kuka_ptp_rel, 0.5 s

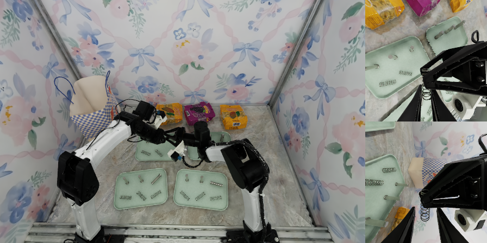R joints 25 118 63 46 -46 -99, 416 30 158, 30 95 -10, -1 11 99, 41. L joints -27 111 101 -55 18 -4, 392 50 161, 20 -45 -87, -48 -82 31, 16. Camera -103 -56 878, 64 1 -76, -3 -100 -3

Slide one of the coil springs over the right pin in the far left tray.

R: PTP_REL {A1 -0.07, A2 0.43, A3 0.23, A4 -0.15, A5 -0.16, A6 0.24}
R: GRIP(0.0)
L: PTP_REL {A1 0.02, A2 -0.02, A3 0.02, A4 0.13, A5 -0.13, A6 0.00}
L: GRIP(0.0)
